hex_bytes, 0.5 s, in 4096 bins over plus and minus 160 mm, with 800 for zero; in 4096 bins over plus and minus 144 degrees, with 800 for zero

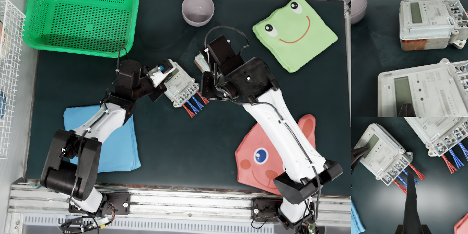R 103 730 178, -14 98 16, 99 15 -5, 18. L -27 877 255, 69 56 46, 54 2 -84, 0. Camera 940, 0 99 13, 100 0 0

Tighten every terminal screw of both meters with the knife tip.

7CD77582D802807495FFF800800800800800800FFF
